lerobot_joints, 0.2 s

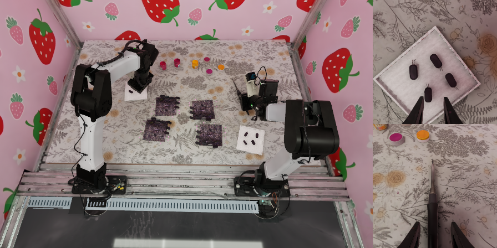R joints 0 93 34 17 -12 -12, 385 -275 40, 73 20 -65, 27 -96 0, 40. L joints -21 128 101 -57 -19 -78, 436 201 35, 20 28 -94, 85 -53 3, 25. Camera -168 -40 832, 46 2 -89, 2 -100 -2
{"right_j1.pos": -0.3, "right_j2.pos": 93.4, "right_j3.pos": 33.8, "right_j4.pos": 16.6, "right_j5.pos": -12.2, "right_j6.pos": -12.3, "right_grip.pos": 42, "left_j1.pos": -20.7, "left_j2.pos": 127.6, "left_j3.pos": 100.8, "left_j4.pos": -57.1, "left_j5.pos": -19.1, "left_j6.pos": -77.6, "left_grip.pos": 26}

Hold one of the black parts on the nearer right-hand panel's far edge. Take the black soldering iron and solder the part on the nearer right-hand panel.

{"right_j1.pos": -0.3, "right_j2.pos": 93.4, "right_j3.pos": 33.8, "right_j4.pos": 16.6, "right_j5.pos": -12.2, "right_j6.pos": -12.3, "right_grip.pos": 41, "left_j1.pos": -20.9, "left_j2.pos": 128.0, "left_j3.pos": 101.4, "left_j4.pos": -59.4, "left_j5.pos": -19.0, "left_j6.pos": -77.8, "left_grip.pos": 25}
